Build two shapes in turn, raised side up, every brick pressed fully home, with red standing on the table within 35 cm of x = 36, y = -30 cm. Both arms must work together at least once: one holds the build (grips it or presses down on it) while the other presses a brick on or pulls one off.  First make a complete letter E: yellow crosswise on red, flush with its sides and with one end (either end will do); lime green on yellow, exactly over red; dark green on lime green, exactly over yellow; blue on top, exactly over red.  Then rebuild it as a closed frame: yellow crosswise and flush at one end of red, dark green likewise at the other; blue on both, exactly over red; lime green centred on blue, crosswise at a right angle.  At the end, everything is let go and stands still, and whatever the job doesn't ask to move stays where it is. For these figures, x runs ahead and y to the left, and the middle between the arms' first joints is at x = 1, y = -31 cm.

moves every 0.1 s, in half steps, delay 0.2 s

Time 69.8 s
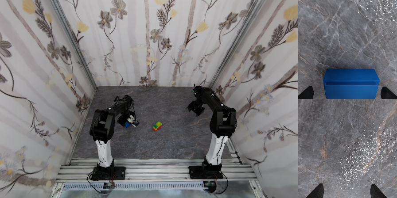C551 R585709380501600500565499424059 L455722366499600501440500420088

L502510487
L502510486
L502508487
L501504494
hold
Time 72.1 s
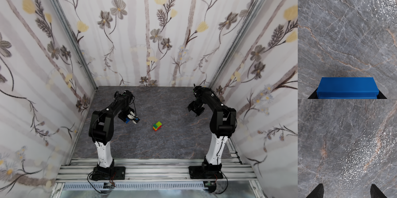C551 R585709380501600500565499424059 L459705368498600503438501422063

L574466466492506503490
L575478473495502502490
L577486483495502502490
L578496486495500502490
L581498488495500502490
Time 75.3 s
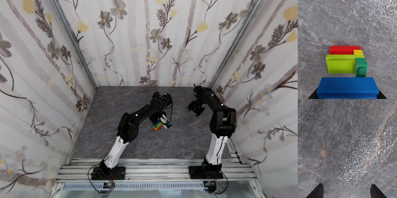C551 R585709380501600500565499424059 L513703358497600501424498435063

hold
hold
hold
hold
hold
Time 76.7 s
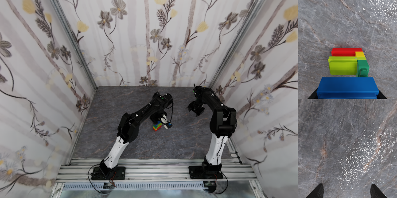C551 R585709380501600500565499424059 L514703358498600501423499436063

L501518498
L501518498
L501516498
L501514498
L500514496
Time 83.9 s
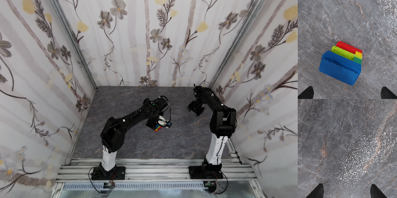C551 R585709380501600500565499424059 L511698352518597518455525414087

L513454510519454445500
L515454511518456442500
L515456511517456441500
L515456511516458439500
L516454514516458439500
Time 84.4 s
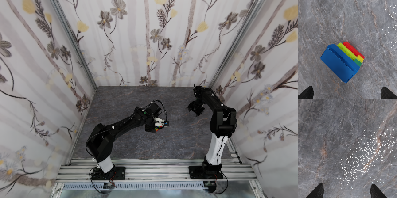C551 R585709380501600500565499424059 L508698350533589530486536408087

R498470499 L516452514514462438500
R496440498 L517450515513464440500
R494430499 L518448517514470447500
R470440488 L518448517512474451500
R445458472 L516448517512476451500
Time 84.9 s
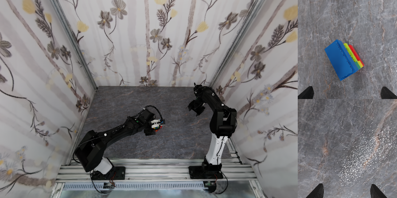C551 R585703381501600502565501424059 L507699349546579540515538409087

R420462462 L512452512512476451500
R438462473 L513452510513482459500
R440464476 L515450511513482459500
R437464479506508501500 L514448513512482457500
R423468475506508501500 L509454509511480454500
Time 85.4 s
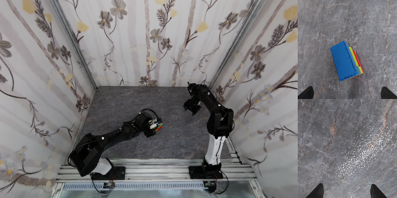C551 R573700376502600497567497426059 L508698349553571546532534411087

R436472476506504501500 L509452509510484460500
R435476474504504500500 L510450511511484459500
R436478472504506502500 L510446511512484455500
R424480469504508502500 L506450510511482452500
R438480473504506502500 L507450508511486459500
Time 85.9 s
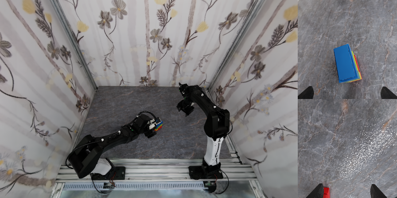C551 R560699373502600498566498425059 L507699349559564550544527414088

R435480474504506502500 L508444511512486455500
R434480475504506502500 L508442511511486452500
R422480472504506502500 L506446507511484450500
R435480478 L507446508512488457500
R432484479 L509444509512488455500
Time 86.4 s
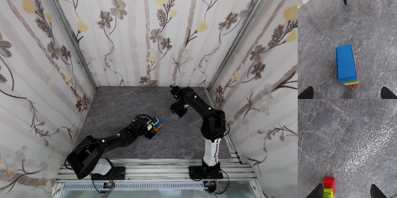C551 R545698368502600499566498425059 L507700348564555554555517418088

R432490479500506500500 L508446511511488454500
R421496476498506499500 L506454507508486451500
R438502477496504498500 L504458506506488459500
R437504475497506496500 L502478505509492467500
R436502476497508496500 L500494504512494475500
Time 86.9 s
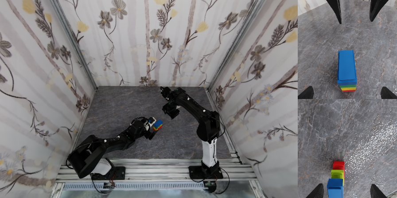C551 R530696364500600501567501425059 L507700348568545558562506422088

R445498481498506499500 L498500504512496479500
R456502481 L499510502513496482500
R476504484497504496500 L503504508516496481500
R482502491497506496500 L505508509516496481500
R482502491 L504502506516496481500
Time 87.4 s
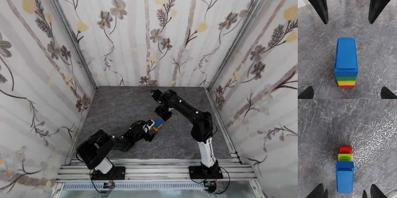C551 R520696361500600501565500424059 L506710348569544558563503422088

R485502490 L505484509518496480500
R489508490 L506472510519496478500
R493510492 L506468510518498480500
R494512495 L504470506517498482500
R494516495 L502472505515498483500
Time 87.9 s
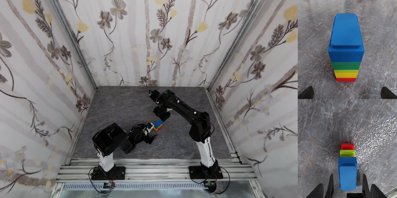C551 R518697361501600501564500423059 L506718348569543558563502423088

R492518494 L500474504514496484500
R492520494 L500474504513496486500
R491522496 L500476504513496486500
R493520497 L498472504513496486500
R495518497 L499468502512496488500
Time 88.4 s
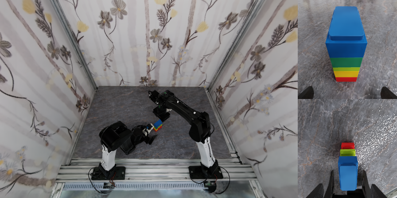C551 R517698360501600501564500423059 L507721348570541558563502423088

R497514496 L501462503512498488500
R498512495 L500460504512496488500
R498512495 L500462504512496488500
R499508497 L500462504512496488500
L501464503510498489500
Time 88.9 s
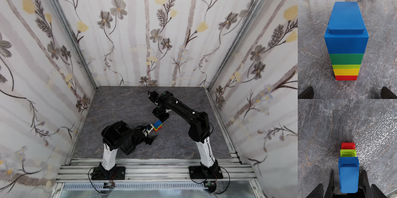C551 R516699360501600500564499423059 L507722348570540559563502423088

L500470504509498491500
L502474505506498492500
L503480504505498494500
L501488503
L500496500
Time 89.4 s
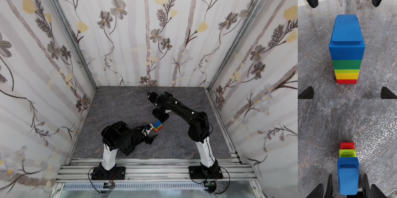C551 R516700360502600500564499423059 L507718348571534561564503423088

hold
hold
hold
R497516496500498500500 L515512511499500502468
R494536493500494500500 L529520523499498502468
R494552493 L535520525499500502483
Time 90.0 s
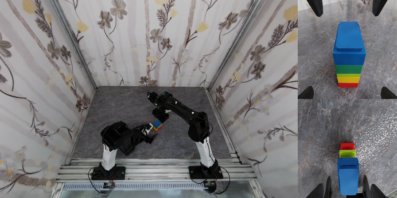C551 R516700360502600500564498423059 L507717349571533562565503424073

R492548498503496504500 L528528520
R488536506506496507500 L515528511494500504500
R489526510507498508500 L512528508493500506500
R489518510507498508500 L510528507493500506500
R489508508506498507500 L509530504495500506500
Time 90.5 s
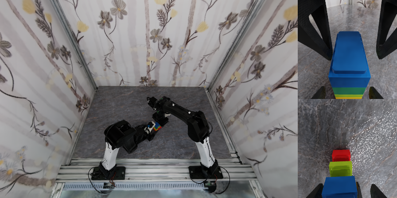C551 R517712358505600497564495424059 L511716353572530563565503424056

R490504506505498504500 L506532501493500506500
R491504505505498504500 L504532500493500506500
R495510502 L504526500495500506500
R496514500 L504524500496500505500
R495510502 L504524500496502505500
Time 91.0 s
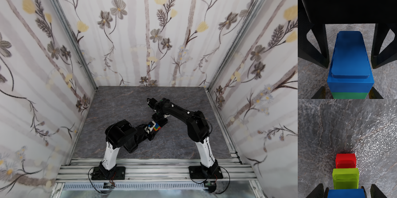C551 R517715359503600499564497423059 L512717353571531563566503425056

R495504502 L503522499496502505500
R496502500 L500512500
L500506500
hold
hold
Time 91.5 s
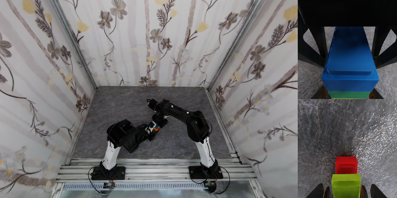C551 R516717359502600500564498423059 L512720354571533562565503424056

hold
hold
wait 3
L503498499500500500463
L503498499500500500463
L500498500500500500481
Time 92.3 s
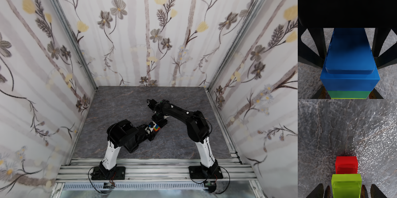C551 R516717359502600500565498424059 L512720353571534562565503424039

L499498502500500500490
L500498500500500500490
L500498500500500500490
R500496500499500502460
R500496500499500502460
R500498500500500500479
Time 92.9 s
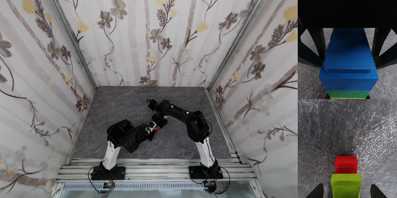C551 R516717359502600500565498424041 L512720353571534562565503424031

R500498500499500502490
R500498500499500502490
R500498500499500502490
R500492500 L500500500
R500486500 L500504500
R500478500
R500472500
R500470500
R498464499
R498462499 L498508499
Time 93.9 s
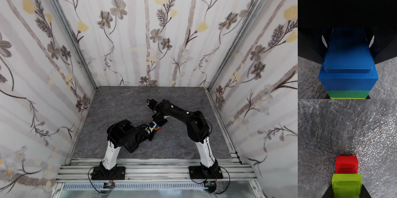C551 R516717359503600500565498424031 L513720354571533562565502424031

R498460499 L496510498
R496458498 L495514497
R496464498 L495518496496500505490
R496468498 L495522496495500506490
R495472497 L495522496495500506490
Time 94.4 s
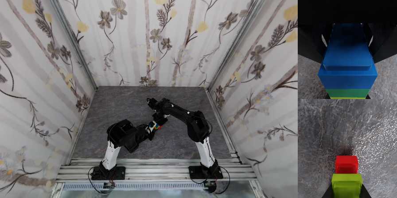C551 R517714359504600500565498424030 L513718354572530563565503424031

R496478498 L496506498
R497480501
R496482503
R498488504
R499494502
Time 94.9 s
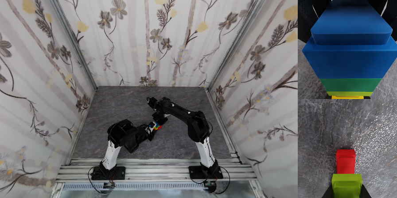C551 R516711358502600499565498424030 L513720354571533562565502424031

hold
hold
hold
L500498500499500502530
L502496501499500502530
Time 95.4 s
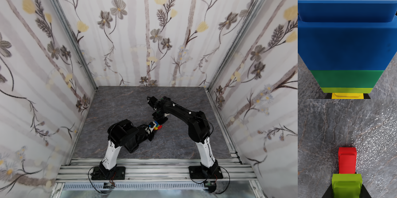C551 R516710359501600499565499424030 L513720353571533562565503424031

L484482486500500500520
L469458477505500494500
R502494501 L462446469506500492500
R502486501 L466438473509500491500
R497478474501482498490 L476422486512500488500
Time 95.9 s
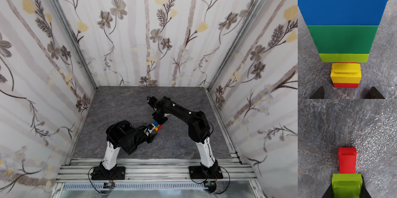C551 R516710359501600499565499424030 L507723348569541560565502424059

R493472450500466500490 L484412492513500486500
R490480427500456500490 L468420489510500489500
R490494413501454498490 L449438482504500495500
R489508415499458497490 L432456475500500500500
R487526430501460498490 L431468472497502501500
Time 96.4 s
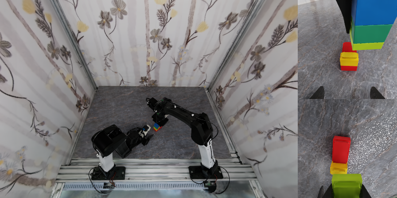C551 R515706349501600499577499436030 L498715343568539562567503426059

R485538442502462501490 L433476468496504503500
R485544447504462502490 L432486466494506504500
R484546455505458504490 L431490463492508507500
R480546462505454504490 L433494459489508508500
R482536478505460504490 L454500461489510508500
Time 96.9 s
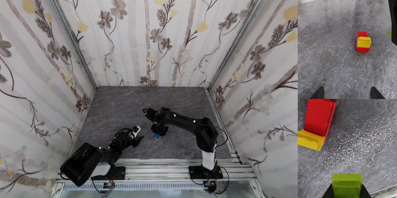C551 R515712334504600498590496457030 L480711339563543565571503429059

R483542485505456504490 L466512460484510510500
R486546487505456504490 L474518461481510511500
R490542489503462504490 L480508473485508508500
R489528495503428504490 L488494483492506507500
R488514503502390505490 L494484493497506507500
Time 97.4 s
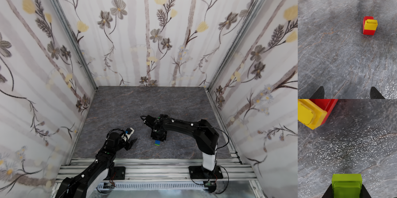C551 R514719328503600499598497481030 L470714333559554561571501430059

R490510502503358504490 L498474504
R494510499502342501490 L502466510507502499500
R496510498502334501490 L506458516513502495500
R496510498502330501490 L508454519516502494500
R496510498502328501490 L509452522517502492500
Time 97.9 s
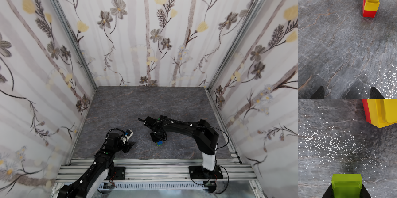C551 R513720328500600500585500553030 L468718329557562555570499429059

R496510498502326501490 L509452522519502493500
R496510498502326501490 L508456519516502494500
R496510498502326501490 L507468514512502494500
R496508498500326500490 L505482509506502496500
R495508496500326500490 L502490505
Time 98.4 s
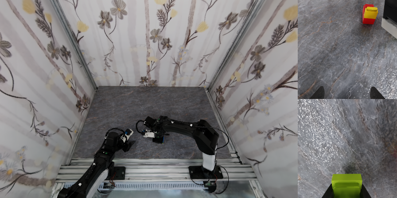C551 R514720329499600500499500600030 L469713332558557558570502429059

R495518496500372500490 L501494503
R495524496500420500490
R496530494500458500490
R498534495498478499490
R496534494498486499490
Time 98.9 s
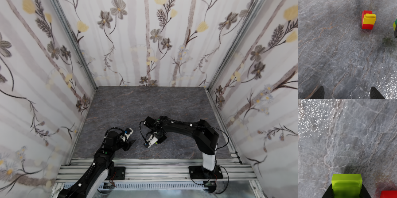C551 R514721329499600499435500576030 L469712332559556558570502428059

R496534494499492497490
R499538493497494496490
R500536491497496496490
R502534492495496496490
R502532492495496496490
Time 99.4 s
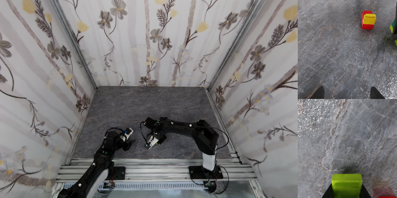C551 R514723330497600501432498573030 L469711332559556559570502428059

R502530492495498496490
R502530490496498494490
R502530490496498494490
R502526490496498494490
R503518493
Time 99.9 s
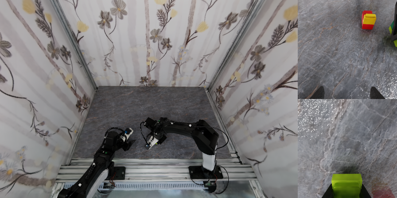C551 R514724330498600500431498572030 L469711332559556559570502428059

R501506498
hold
hold
hold
R500498500500500500538
R500494500500500500538
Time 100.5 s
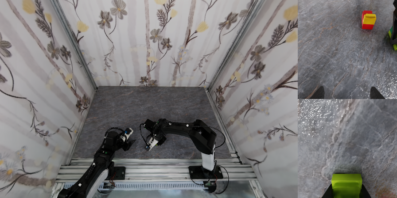C551 R514726329499600499431500572030 L469711332559556559570502428059

R500464500500500500525
R500436500
R498406499
R500410500
R504400495
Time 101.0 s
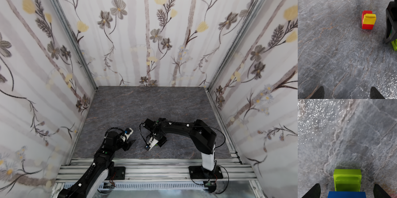C551 R514723329501600498431501572067 L469711332559556559570502428059

R510396494
R509406495
R520422505500516500500
R532442511500530500500
R540464519500544500500
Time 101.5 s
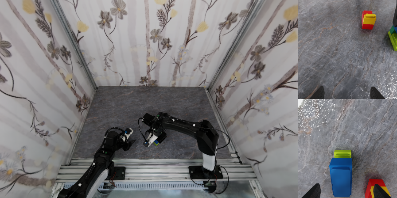C551 R512709330499600499431500572067 L469711332559556559570502428059

R540474528501552503500
R529478523503588504500
R520480509503620504500
R511480501503648504500
R505478498503660504500
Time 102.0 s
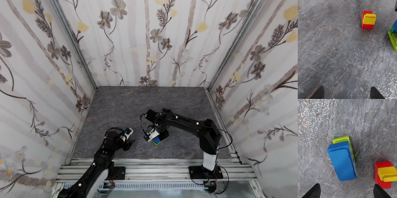C551 R518707333501600498462502593067 L469711332559556559570502428059

R504476500505668504500
R504476500505672504500
R504476500505666504500 L528508491
R504476500505658504500 L557514483
R504476500505630504500 L564516482
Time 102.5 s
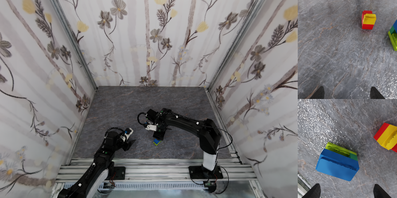C551 R517708333502600499554499584067 L470712332559556559570502428059

R504476500505618504500 L557522487502488496500
R504476500505612504500 L552524494503480495500
R504476500505612504500 L562520492505480494500
R504476500505588504500 L543504503508480493500
R504476500505592504500 L544492510514476484500
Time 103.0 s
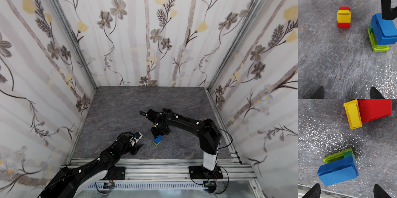C551 R516708333503600500596497528067 L486718324562560550562502421059

R504476500505596504500 L554484512519476478500
R504476500505600504500 L568488501517482477500
R504476500505580504500 L548484507515482478500
R504476500505590504500 L542466513516482475500
R504476500505598504500 L535472510513484477500
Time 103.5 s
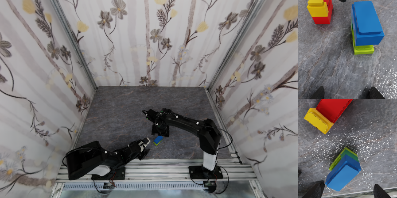C551 R516708333503600499597496475067 L497723321560558555564505424059

R504476500505602504500 L536480504510488483500
R504476500505578504500 L524482505507490486500
R504484500505550504500 L513482506507490486500
R506492501505528504500 L505488504505490489500
R505496503505516504500 L504494502504492491500
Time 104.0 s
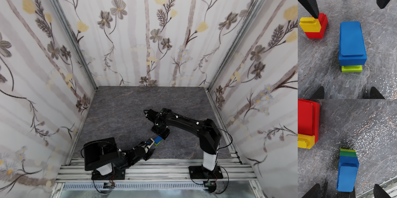C551 R516708334504600499575496434067 L504721321562551560567505426059

R502496505504510506500 L504492500503494493500
R501496507506508507500 L504492500503494493500
R501498507506506507500 L504492500503494493500
R503498508505506504500 L503496499503494495500
R500490509506506507500 L497498501503494495500
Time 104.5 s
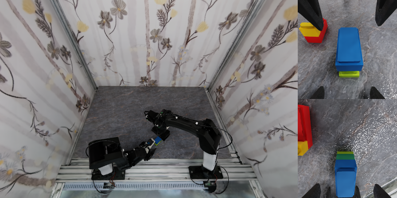C551 R517711333505600498572495430067 L506721321562548561568505427059

R500486509506506507500 L496496500501494494500
R501486507505506504500 L493496501500496496500
R503482508505506504500 L493496501
R503482508505506504500 L494498499
R503482508505504504500 L494498499
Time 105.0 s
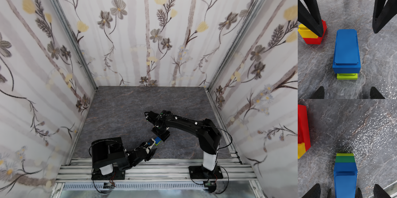C551 R517712333504600498571496430067 L506721321563547562569505427059

R501482507505504504500 L492500498
R500484504 L492502498
R501492503 L495502497
hold
hold
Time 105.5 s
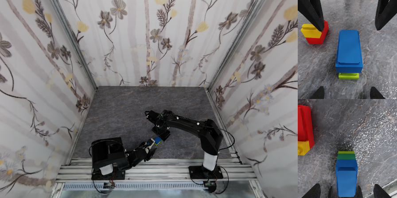C551 R516710333501600500570499429067 L506720321562546563570504429059

hold
hold
hold
hold
hold
L498504499
